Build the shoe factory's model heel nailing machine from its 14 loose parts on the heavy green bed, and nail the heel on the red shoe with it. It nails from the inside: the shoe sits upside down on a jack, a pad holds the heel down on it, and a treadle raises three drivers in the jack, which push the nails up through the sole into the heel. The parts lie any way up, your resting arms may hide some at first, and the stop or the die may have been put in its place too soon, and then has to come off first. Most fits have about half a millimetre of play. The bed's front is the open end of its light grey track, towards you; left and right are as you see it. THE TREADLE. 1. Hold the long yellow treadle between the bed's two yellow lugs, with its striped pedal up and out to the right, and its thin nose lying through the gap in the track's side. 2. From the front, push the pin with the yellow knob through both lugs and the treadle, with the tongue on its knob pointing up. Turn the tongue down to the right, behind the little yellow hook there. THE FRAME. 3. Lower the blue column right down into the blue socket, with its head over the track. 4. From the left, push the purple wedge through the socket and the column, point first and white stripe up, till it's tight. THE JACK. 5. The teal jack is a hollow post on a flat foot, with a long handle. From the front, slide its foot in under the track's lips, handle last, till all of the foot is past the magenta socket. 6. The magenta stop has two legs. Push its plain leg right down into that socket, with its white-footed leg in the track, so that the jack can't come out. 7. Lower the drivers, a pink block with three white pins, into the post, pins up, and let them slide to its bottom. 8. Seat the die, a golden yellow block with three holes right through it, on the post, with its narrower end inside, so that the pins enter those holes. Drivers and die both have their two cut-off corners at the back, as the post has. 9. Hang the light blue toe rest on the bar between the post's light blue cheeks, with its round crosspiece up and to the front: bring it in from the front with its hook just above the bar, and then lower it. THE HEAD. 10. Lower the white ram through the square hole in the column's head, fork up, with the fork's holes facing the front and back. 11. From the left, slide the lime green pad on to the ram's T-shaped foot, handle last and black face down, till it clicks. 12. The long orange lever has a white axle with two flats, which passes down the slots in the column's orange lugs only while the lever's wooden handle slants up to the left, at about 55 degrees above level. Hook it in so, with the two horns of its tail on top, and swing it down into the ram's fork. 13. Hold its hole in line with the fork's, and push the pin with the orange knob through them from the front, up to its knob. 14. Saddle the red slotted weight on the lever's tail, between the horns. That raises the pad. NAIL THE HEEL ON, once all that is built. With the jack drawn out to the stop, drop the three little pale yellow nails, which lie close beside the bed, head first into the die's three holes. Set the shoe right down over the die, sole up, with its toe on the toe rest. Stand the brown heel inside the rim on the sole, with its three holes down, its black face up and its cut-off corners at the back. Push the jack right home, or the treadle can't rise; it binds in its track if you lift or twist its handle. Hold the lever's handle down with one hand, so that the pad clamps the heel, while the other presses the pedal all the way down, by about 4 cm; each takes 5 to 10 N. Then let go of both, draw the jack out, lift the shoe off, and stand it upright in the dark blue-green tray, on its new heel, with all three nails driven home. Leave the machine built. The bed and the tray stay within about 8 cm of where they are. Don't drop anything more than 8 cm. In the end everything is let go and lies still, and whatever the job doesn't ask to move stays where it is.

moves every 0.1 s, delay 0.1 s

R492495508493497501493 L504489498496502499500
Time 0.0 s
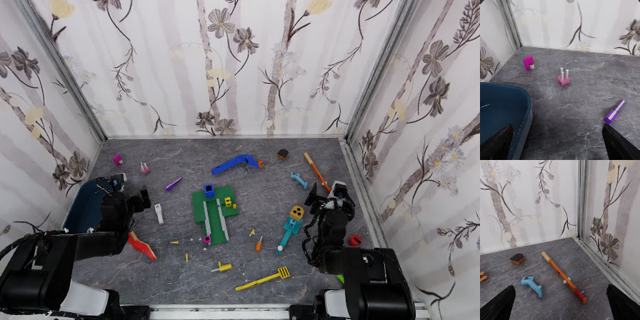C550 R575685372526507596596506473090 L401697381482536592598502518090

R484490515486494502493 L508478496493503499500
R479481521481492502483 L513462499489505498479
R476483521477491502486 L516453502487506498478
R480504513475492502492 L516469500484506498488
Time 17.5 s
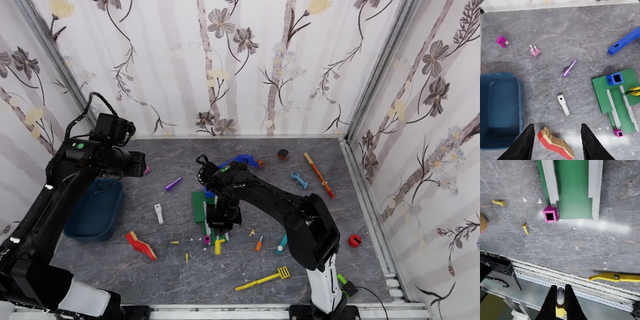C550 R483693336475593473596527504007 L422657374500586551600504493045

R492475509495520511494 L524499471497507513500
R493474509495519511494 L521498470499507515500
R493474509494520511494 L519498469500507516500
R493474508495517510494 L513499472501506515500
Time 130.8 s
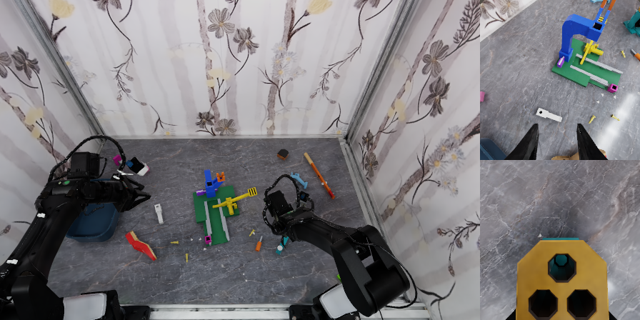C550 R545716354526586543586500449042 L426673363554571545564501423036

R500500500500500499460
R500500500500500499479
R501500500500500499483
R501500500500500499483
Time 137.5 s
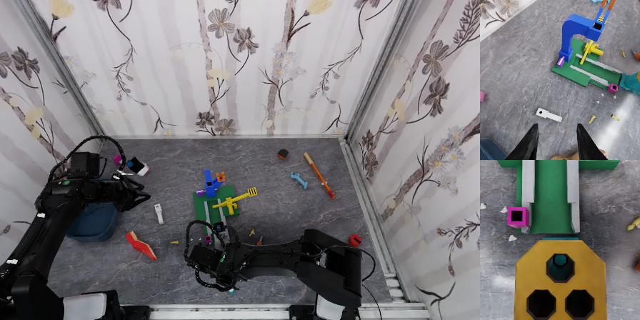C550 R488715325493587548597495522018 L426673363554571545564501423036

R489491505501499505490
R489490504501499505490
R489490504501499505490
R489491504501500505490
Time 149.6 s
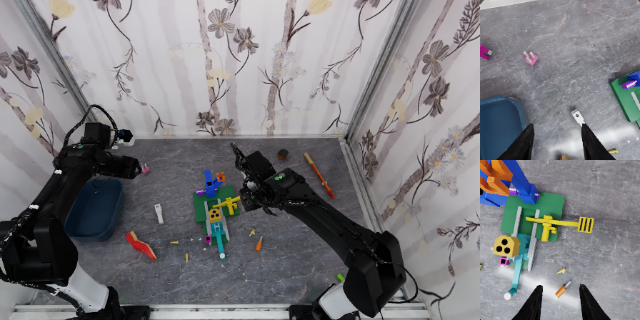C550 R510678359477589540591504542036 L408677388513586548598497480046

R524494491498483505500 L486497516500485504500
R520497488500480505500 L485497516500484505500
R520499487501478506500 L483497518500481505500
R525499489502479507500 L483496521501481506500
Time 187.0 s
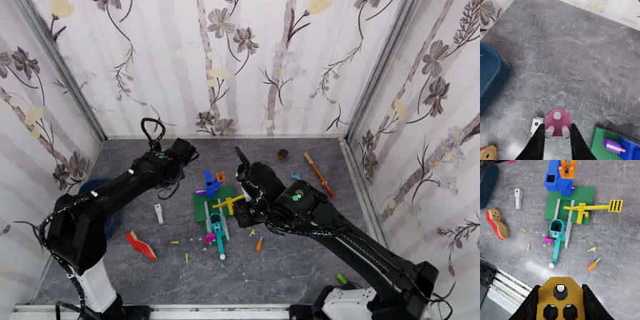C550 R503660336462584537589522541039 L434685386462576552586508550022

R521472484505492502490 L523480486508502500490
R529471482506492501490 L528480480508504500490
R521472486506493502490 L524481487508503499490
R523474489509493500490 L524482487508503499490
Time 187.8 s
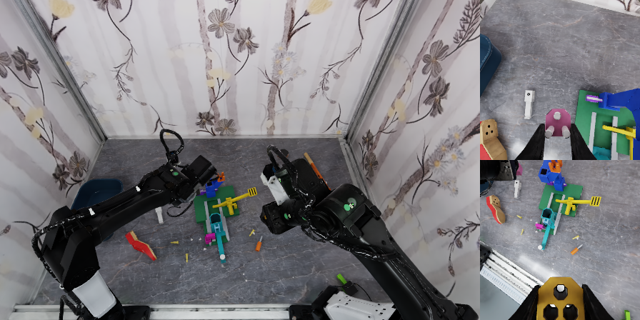C550 R521649329462584539586516549039 L450682371469576557592509538022

R518491510513491492490 L526488486508503498490
R522495517514491490490 L531489481508505499490
R515494514512492493490 L526488487508504498490
R511501519511490494490 L526491489509503497490
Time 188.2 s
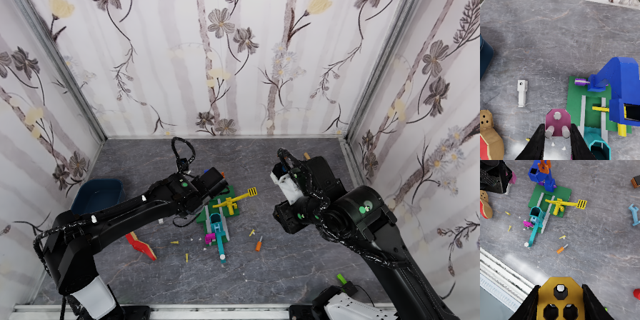C550 R529648331467584543584505554039 L458681364473575560595509531022

R508509527509488494490 L528494490509503497490
R509515536509487494490 L534497486509504497490
R504517542510485498490 L539504488509505497490
R500517543511483502490 L536512494508503497490
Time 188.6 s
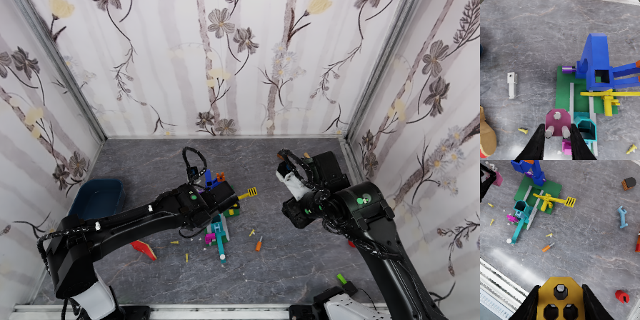C550 R535654337471586543581498559039 L466682357478574563597507525022

R498516542512483505490 L533518500508501497490
R498515542513483507490 L527522504507500497490
R499515540513483509490 L522521507507500497490
R499513537513484510490 L518518509507499496490
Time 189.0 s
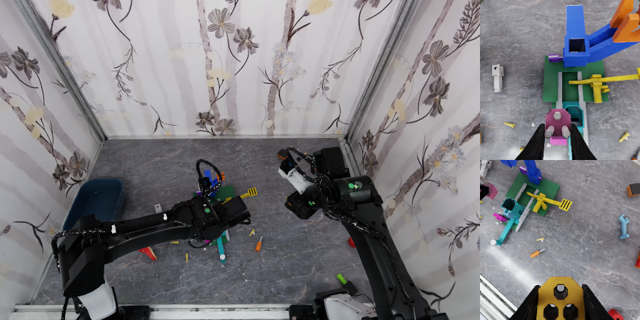C550 R539663348465584540575500566039 L473689354481574565597507521022

R496507530513486509490 L516513510508499496490
R495503525513487508490 L515509510508499496490
R496501521513490507490 L514507509507499497490
R498501519512492507490 L512505509507499497490
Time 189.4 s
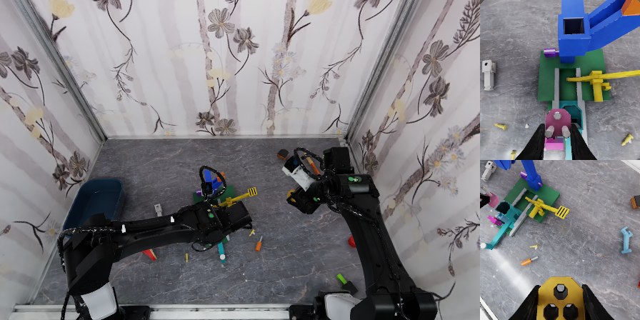C550 R541669355456580541570502572039 L474694354481574565598506521022

R497502516510493506490 L511505508506499498490
R497500514509493505490 L510504508506499498490
R496499513508494504490 L511503508506499498490
R497500512508494504490 L510504508506499498490
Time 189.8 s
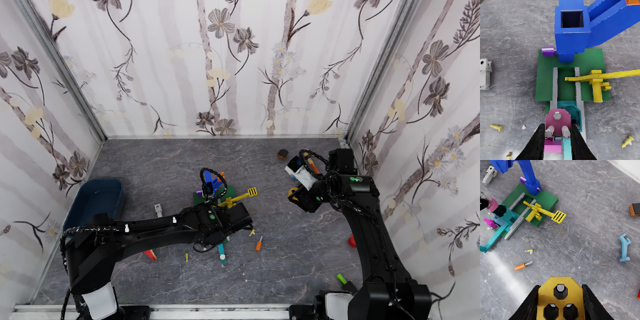C550 R543672359451576543567502574039 L475696354482573565598505522022

R497500511507495504490 L509504508506499499490
R498501510507495504490 L509504507506499499490
R497499508507496504490 L509502507506499498490
R496497507506496503490 L509501507506499498490
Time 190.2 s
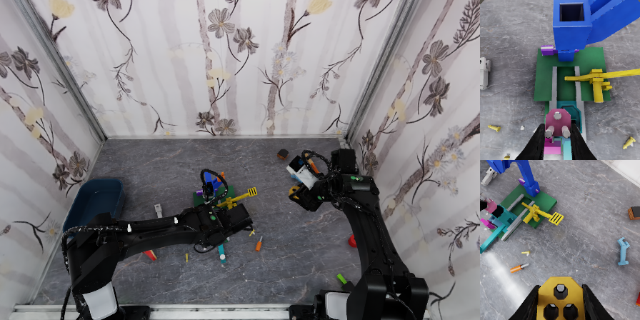C550 R544674361449575543566501575039 L475697354482573565597505522022

R494496505506496503490 L510500507506499498490
R494495505505496503490 L510498508506499498490
R495495505505497503490 L510498508506499499490
R495495504505497502490 L510498508506500499490
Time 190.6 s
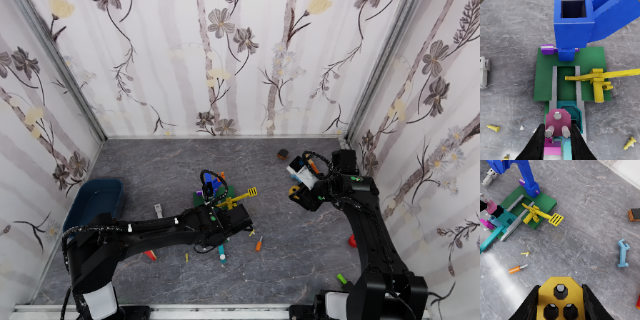C550 R543674361448574543565501576039 L475698354482573566597505522022

R496496503504498502490 L509498507505500498490
R497497502503498501490 L508495505504500498490
R498498501 L505494504503500498490
R499498500 L504496502
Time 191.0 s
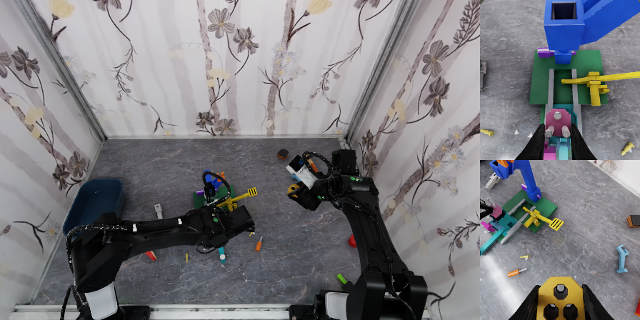C550 R543674362446571545564500577039 L476698356482571568597503522022

L502497502
L501499501
hold
hold
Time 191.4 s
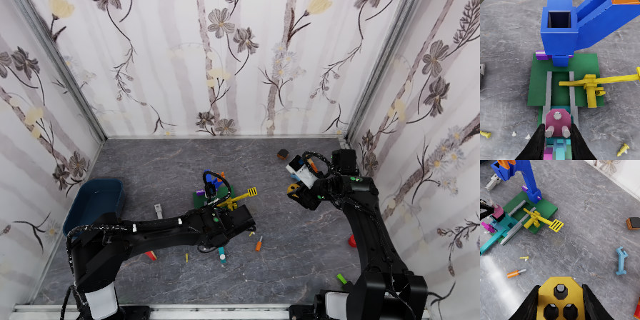C550 R542673363446571545563499578039 L477697356483570569597502522022

hold
L501502498
L502503496
L502504496
L502504496
L501503497
L500503498
L499503498
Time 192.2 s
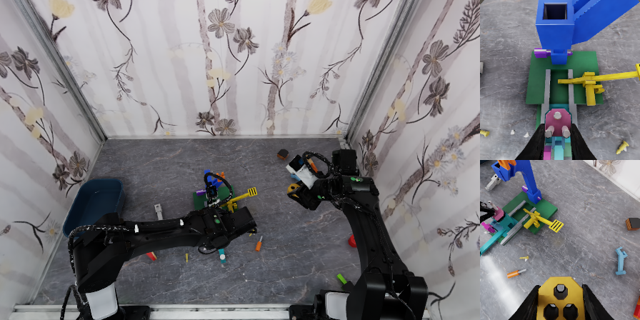C550 R542673363446571545563499578039 L478698355483570569598502522022

L499503499
L499503499
L499504499
L499504499
L498505498
L498505498
L498505498
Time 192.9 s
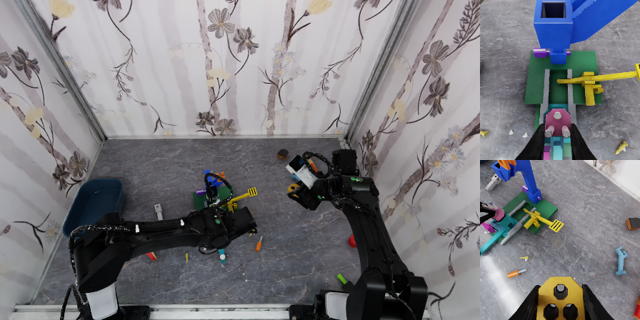C550 R542673363446571545563499578039 L478698356483570569598502522022

L498506498
L498507498
L497507498
L497508498
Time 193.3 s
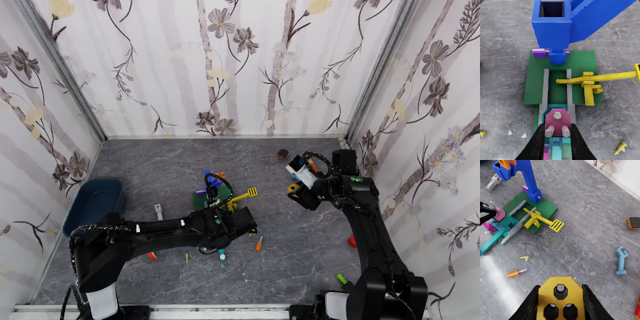C550 R542673362446571545563499578039 L479699356483570570598501522022

L496507497
L496507497
L495507497
L495507497
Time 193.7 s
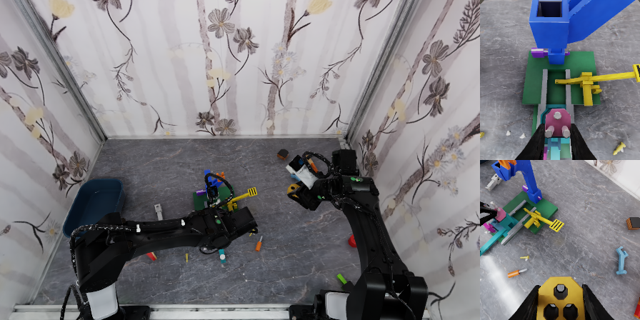C550 R542673362446571545563499578039 L479699356484570570598500522022

L495507497
L495507497
L497505498
L498504498
hold
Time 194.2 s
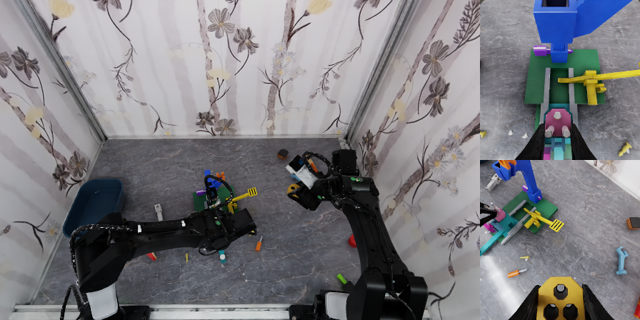C550 R542673362446571545563499578039 L478700355483570569597502522022

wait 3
L500502499
L500504499
L500506500
L500508500
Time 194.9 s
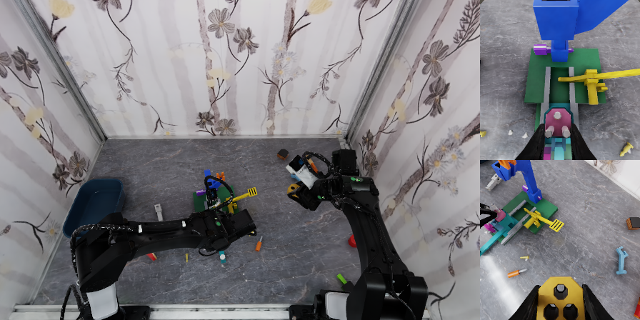C550 R542673362446571545563499578039 L478701355483570569597502522022

L500510500
L500511500
L500509500
L500506500
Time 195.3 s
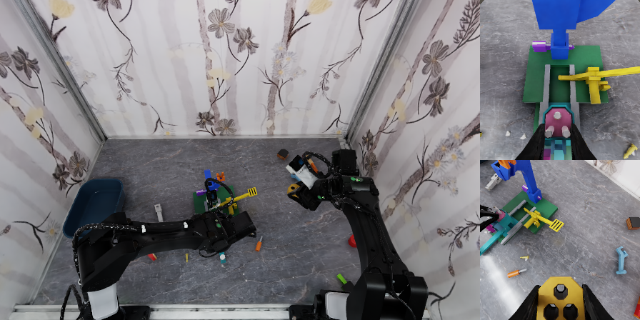C550 R542673362446571545563499577039 L478704355483570569597502522022

L500503500
hold
hold
L500501500500500500516
L500501500500500500516
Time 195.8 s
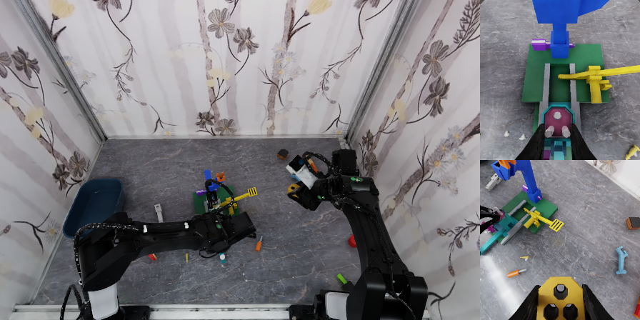C550 R542673362446571545563499577039 L478704355483570569597502522023

L500501500500500500514
hold
hold
hold
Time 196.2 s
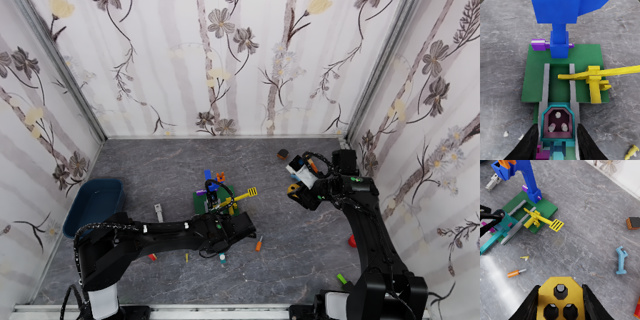C550 R542673362446571545563499577039 L478704355483570570597502522037

L501490494
L502480488
L505467481496502500500
L507454479494503499500
L505455484494503497500
L499463484488506497500
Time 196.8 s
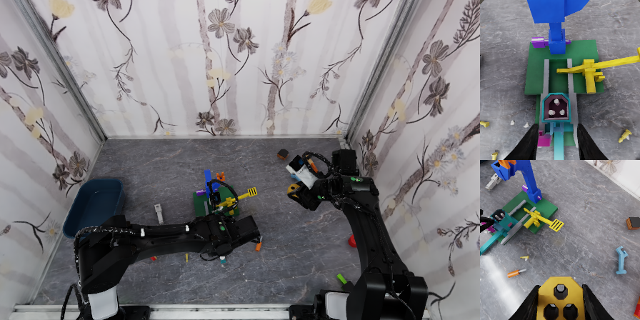C550 R542673362446571545563499577039 L480699351483571568598505520037

L493474483481509499500
L492478484476513499500
L493476485475515498500
R487504504495505498490 L491470486475518495500
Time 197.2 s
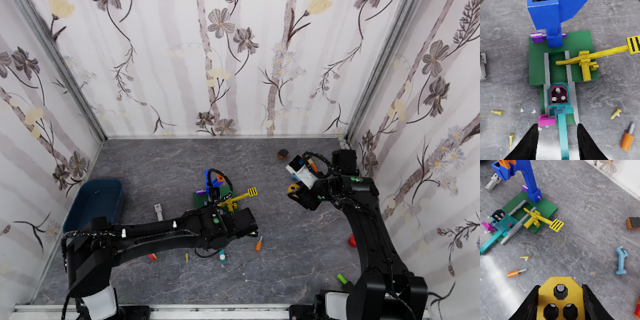C550 R542673362446571545563499577039 L479693347487580558599507512037

R475508508490509495490 L491466485476521493500
R463510511488513493490 L490459485480523491500
R463509517489518492490 L491454485483523489500
R474504520493520493490 L494458485487521489500
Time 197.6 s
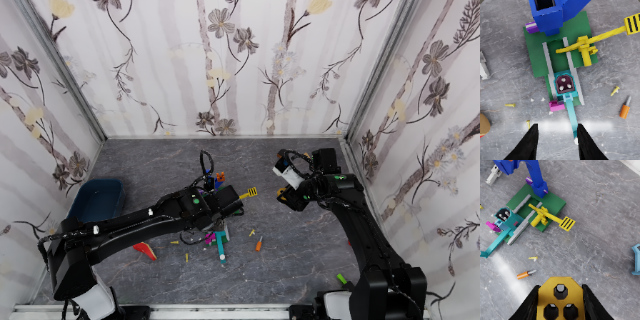C550 R533677361451579538565504576039 L474685346498591542600504496037

R475500521498522494490 L493455486491520488500
R472498521501523494490 L490453485494520488500
R465497521502523494490 L488448486496520486500
R462495520505523497490 L486444486499519485500
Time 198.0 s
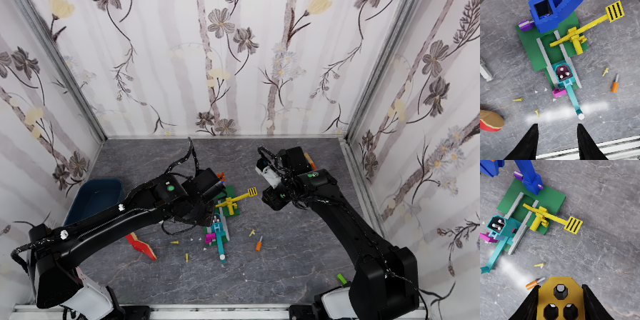C550 R522680362464586537575503566039 L470675344510594533598496480037

R463494519508524498490 L485444485502519485500
R464493517509523500490 L484445483503519486500
R474490518509519501490 L490457486503515489500
R473490517511519503490 L489458485505514489500
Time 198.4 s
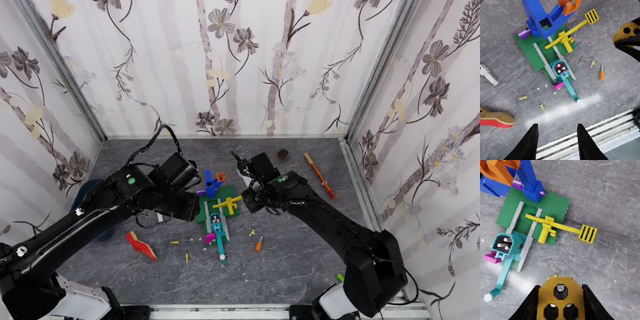C550 R509683361475587542584498555039 L464662342524592532593487467037

R469490514512519504490 L487458484506515489500
R460491510513518505490 L482451483509515488500
R466491511512515505490 L487456485508513488500
R469492511513516506490 L487456483510513489500
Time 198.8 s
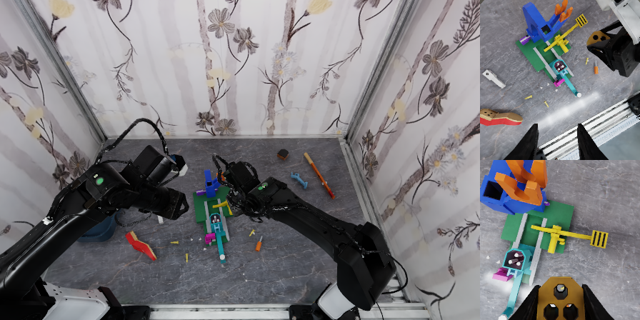C550 R499685359480585549589495545039 L458653340532589533589484458037

R467492510514516508490 L484458481511514490500
R461494506515517509490 L480454480514515489500
R458503502515515510490 L476451478518516489500
R462510502515515511490 L475451477521517490500
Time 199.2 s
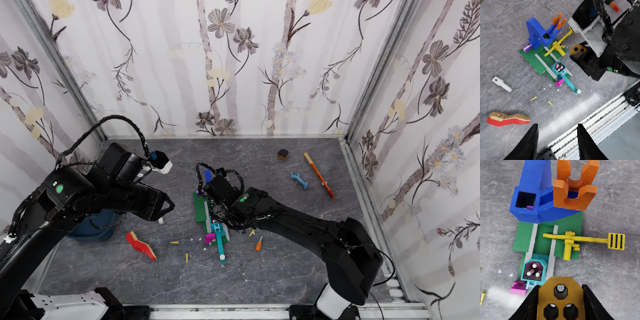C550 R489687357483581556593495536039 L451644336539584538585483449037

R472508506513514510490 L483459480519516492500
R483517509511512507490 L485468488521517495500
R489522511510510506490 L486474495523519498500
R494521512508508505490 L488488509522518500500
